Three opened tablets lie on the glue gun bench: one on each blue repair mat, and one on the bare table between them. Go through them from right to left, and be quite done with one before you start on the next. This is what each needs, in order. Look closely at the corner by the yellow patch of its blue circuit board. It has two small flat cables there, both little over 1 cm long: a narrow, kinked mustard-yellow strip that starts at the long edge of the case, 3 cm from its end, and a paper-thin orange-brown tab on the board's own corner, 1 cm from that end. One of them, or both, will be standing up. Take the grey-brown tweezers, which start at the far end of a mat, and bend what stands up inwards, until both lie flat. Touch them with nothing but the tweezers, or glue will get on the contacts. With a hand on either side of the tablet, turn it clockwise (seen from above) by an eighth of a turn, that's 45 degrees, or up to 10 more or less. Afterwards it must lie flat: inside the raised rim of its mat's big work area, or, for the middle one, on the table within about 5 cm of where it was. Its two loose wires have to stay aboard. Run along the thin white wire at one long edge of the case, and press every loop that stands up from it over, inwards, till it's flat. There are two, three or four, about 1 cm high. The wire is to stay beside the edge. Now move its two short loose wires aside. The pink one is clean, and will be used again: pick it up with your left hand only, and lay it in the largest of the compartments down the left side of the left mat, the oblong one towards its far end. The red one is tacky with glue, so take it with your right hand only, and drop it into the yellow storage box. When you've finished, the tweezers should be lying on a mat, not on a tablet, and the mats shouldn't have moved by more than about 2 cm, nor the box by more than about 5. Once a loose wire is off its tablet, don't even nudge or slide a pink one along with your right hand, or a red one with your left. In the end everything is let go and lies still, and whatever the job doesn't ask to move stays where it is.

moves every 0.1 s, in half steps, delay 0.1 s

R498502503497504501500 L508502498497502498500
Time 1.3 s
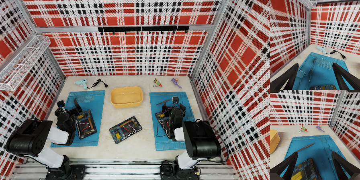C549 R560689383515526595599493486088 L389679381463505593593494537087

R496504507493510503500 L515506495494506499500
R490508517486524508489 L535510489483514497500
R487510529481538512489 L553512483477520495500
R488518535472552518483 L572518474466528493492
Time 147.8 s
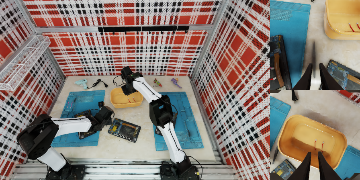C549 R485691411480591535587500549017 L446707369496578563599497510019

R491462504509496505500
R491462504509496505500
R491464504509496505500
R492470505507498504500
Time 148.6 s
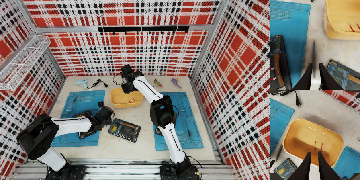C549 R484686411478590538586500551017 L446707369496578563599496510019

R496500502
R497502501
R498506499
R498508499
R499508497
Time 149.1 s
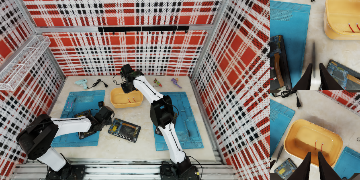C549 R484685412477589539586500551017 L446707369496578563599496510019

R501508498
R501508498
R501508498
R501508498
R501508498
R501508498
R501508498
R500504500
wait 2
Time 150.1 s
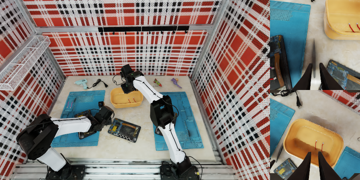C549 R484685411477589538586500551017 L446707369496578563599497510019

L499506502497500501500
L497512505
L496526514492498505500
L496540521490496505500
L498548522487496506500
L501542522488498504500
L506530518492500502500
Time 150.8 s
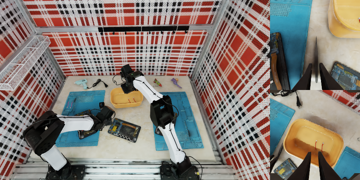C549 R484685411477589538586500551017 L445713370492581558599501512019

L507528516492500502500
L508526514492500502500
L506524513493500503500
R498496480497502501500 L505518510494500501489
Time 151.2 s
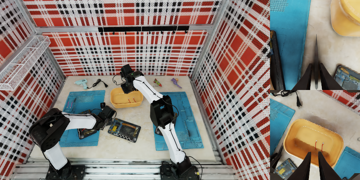C549 R484685411477589539586500551017 L446716371491582556599503512019

R496492460493502503500 L502516508494500501489
R489494411485504505507 L500516507494500501486
R484480373482506510507 L500514507494500501491
R476470349483510516510 L501514506494500501493
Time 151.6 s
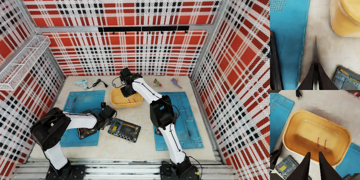C549 R483691400480594529586503550024 L446716371491582556599503512007

R471470346486512522507 L501512506497500501493
R471486348485514521511 L499500502500502500493
R473502349482516522507 L498488496502502497493
R474510367483516520508 L498466496508502495493
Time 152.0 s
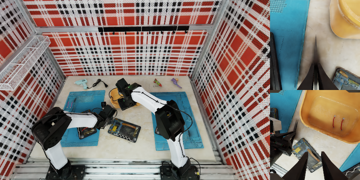C549 R479690373475595520587513547036 L446716372491582556599502512007

R478514379483516520505 L498444496514502492493
R482504418490514517505 L481430493514498490493
R488500450493512515500 L468428492511496490493
R493492481498510511500 L419446476490488494493
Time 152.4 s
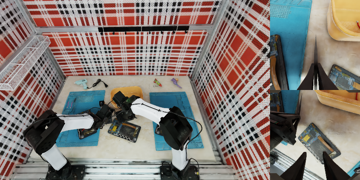C549 R476694356471595513588522542042 L444707372495579561599497513007

R500490493500508507500 L379464460472482497493
R502488497501506506500 L350476445457480497493
R503488495501504506500 L345482431448482496493
R504488493 L350486424443484493493
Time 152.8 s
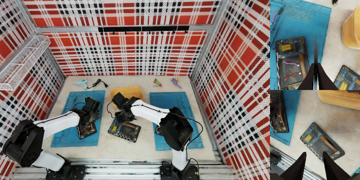C549 R475694356469594514589523539042 L421701368488587547595497530007

R507490493 L359480425444488489493
R506490494 L377478433450490486493
R501492498 L392484438456494484493
L432496451466502486493
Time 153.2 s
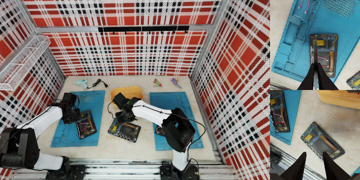C549 R476693355468593515589525539042 L395698360488597522589501545007

L462508463474506489493
L491508476484510492493
L504500490491510495493
L504494500498508496493
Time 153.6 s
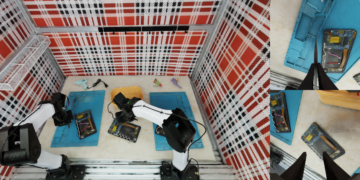C549 R476693355467593515589525539042 L390700355492599511590503544007

L502492504
L502494504
L501494506
L501494506
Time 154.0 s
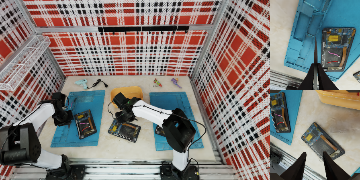C549 R476693355467593515589525539042 L390699355493599511591502542007

L501496503
hold
hold
hold
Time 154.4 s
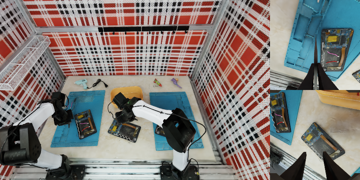C549 R476693355467593515589525539042 L390699356493599511591502541007

L503502499
L504506498
L510512499
L515520498500498500493
L520530498
L524538499
L520536498
L514528499
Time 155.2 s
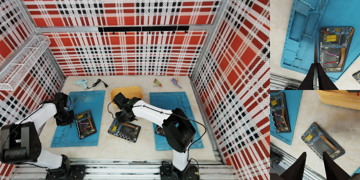C549 R476693355467593515589525539042 L393702356494599511591501541007

L507518500
L504514498
L503514495
L502514492
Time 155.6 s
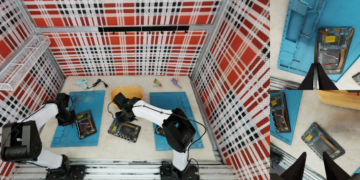C549 R476693355467593515589525539042 L394703357494599512591501542007

L504514490
L504514490
L502510492
L500506496
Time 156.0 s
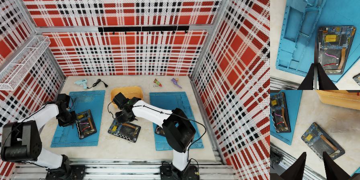C549 R476693355467593515589525539042 L394705356494599511591501542007

hold
hold
hold
hold
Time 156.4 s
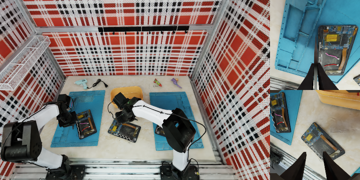C549 R476693355467593515589525539042 L394705356493599511590501543007

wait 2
L502500501
L503500502
L509500505
L511500509
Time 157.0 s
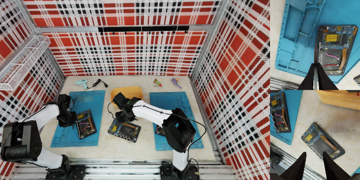C549 R476693355467593515589525539042 L395705356493599511591502542007

L514502511
L512500515
L511500516
L513500517
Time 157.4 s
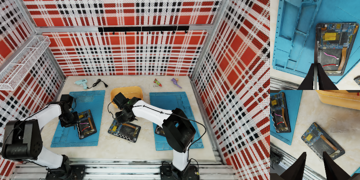C549 R476693355467593515589525539042 L397706356492599509591503542007

L513500517
L515500518
L515500514505500496493
L515498509506502494493
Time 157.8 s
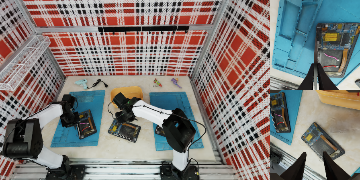C549 R476693355467593515589525539042 L397707356490599509590505544007

L516498505506502494493
L518498502504502493493
L518494502504504493493
L517490499505504491493
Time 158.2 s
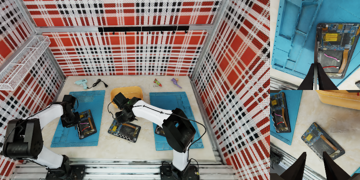C549 R476693355467593515589525539042 L397707356489599509589506544007

L516476501510504492493
L518462502514504492493
L521452504522504495493
L522450502523504498493
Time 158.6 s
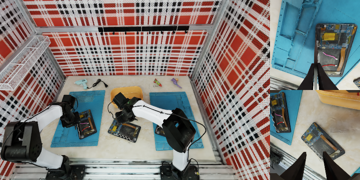C549 R476693355467593515589525539042 L399704356490598514590502543007

L531466503527502505493
L537482504529500511493
L543496503532496517493
L540496511535492519493
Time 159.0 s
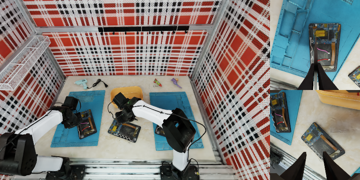C549 R476693355467593515589525539042 L406702354488596526592502539007

L529490518534490517493
L516484524532488513493
L500482523525488506493
L495482520518490504493
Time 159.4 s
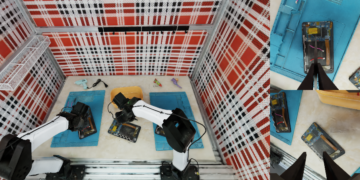C549 R476693355467593515589525539042 L411703354481592535592504539007

L493482515513492501493
L495484511511496502493
L496486510509496501493
L499488509507498500493
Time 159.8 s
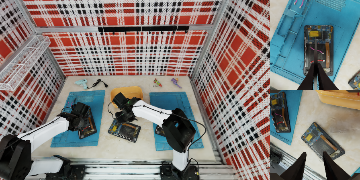C549 R476693355467593515589525539042 L410702355478590538590504542007

L499490506506498499493
L500494504
L501496503
hold
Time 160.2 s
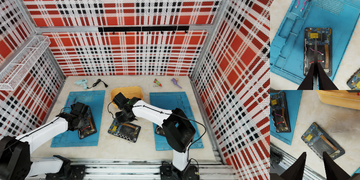C549 R476693355467593515589525539042 L410701356479589540590502543007

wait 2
L492500502497500498493
L486500503492500498493
L473498502484502492493
L465498504477506488493
L460498504470508484493
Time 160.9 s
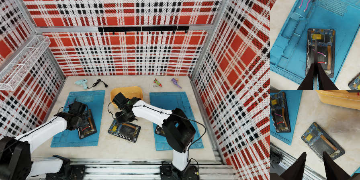C549 R476693355467593515589525539042 L406700356478590538589502546007

L464502501465512481493
L467504496461514479493
L468506494461516479493
L481510493468516480493
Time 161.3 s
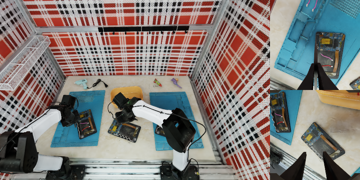C549 R476693355467593515589525539042 L395700359484596522588503547007

L491514492471516482493
L508518491481514486493
L515520495487510487493
L518518497492508490493
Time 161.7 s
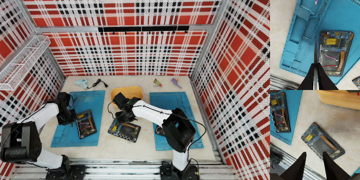C549 R476693355467593515589525539042 L393702358489599513590504544007

L514518499494506491493
L513514498495506492493
L510512499495504492493
L511510497495504492493
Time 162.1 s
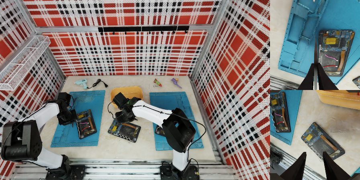C549 R476693355467593515589525539042 L394703359490599513590503543007

L512510496494504494493
L512510496494504494493
L510510495494504494493
L508510495496504495493
L507504497
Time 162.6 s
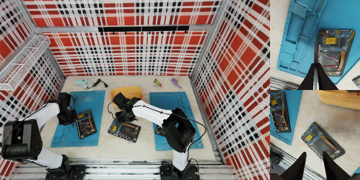C549 R476693355467593515589525539042 L394704359492599512591503542007

L504502498
L502502497
hold
hold
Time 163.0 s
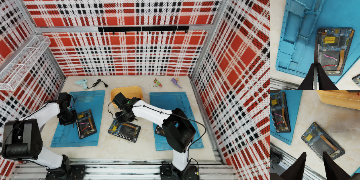C549 R476693355467593515589525539042 L395704358493599512591502541007

hold
L501502498
L503502499
L504504500
L509506501
L512506503
L514506504
L511506505
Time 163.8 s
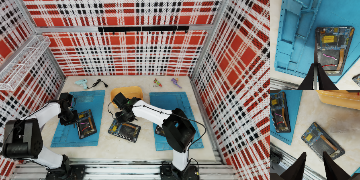C549 R476693355467593515589525539042 L396705358493599511592502540007

L511508505
L510510504
L511512502
L507510500
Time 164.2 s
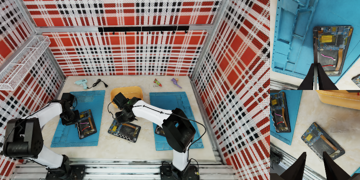C549 R476693355467593515589525539042 L398706359493599511592502540007

L505506496
L504504493
L505504489
L505502489
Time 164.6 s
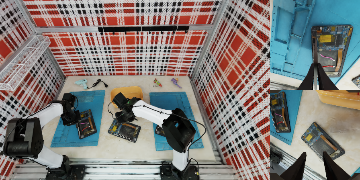C549 R476693355467593515589525539042 L399707359493599512592502540007

L504500486
L504490486503498499493
L503480488506498499493
L505466489510498499493
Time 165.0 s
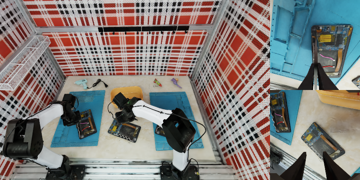C549 R476693355467593515589525539042 L399706358493599513592501540007

L504452493516498501493
L514458497525498506493
L521472496530498512493
L528492496535496519493
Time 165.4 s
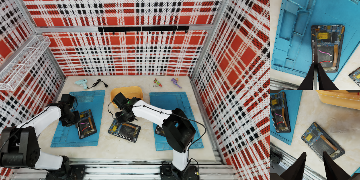C549 R476693355467593514589525539042 L402701356492598521593499538007

L527500505542492523493
L518496516541488521493
L508488526539486517493
L494480532531484510493
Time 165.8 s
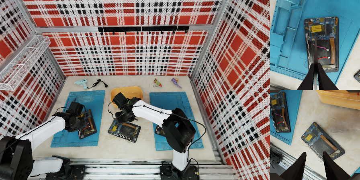C549 R476693355467593514589525539042 L408705352484593532594504535007

L491478530525486506493
L491480523518490504493
L494482517515492502493
L494484513512494503493
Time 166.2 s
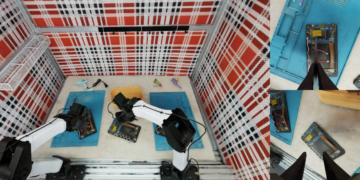C549 R476693355467593514589525539042 L407704354481591537592503539007

L494484513512494503493
L495486511511496502493
L498492508506498501493
L498498503
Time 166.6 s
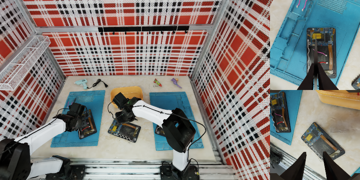C549 R476693355467593514589525539042 L407702356480589540591502541007

hold
hold
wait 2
R483504504499502502500 L502500513500512500493
R465510507498506503500 L500500526502522501493
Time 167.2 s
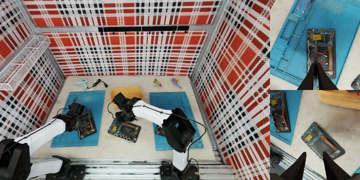C549 R476693355468593514589525539042 L407702356479589541591502541007

R415516516496516510500 L503500560505550503493
R369512525498524518500 L504502592506574501493
R331506534501532524500 L509502618509598501493
R322502538502538527500 L520490639516614501493
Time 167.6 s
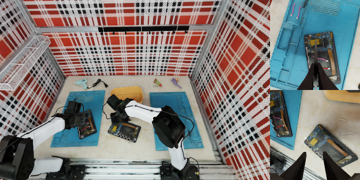C549 R464699356467594512591527531042 L404704363485589543597504524007

R326502543502542527500 L529478654524624496493
R333502543502544527500 L534476655528628493493
R362512537501538522500 L534478648527628491493
R388522530500534519500 L534482639525630490493
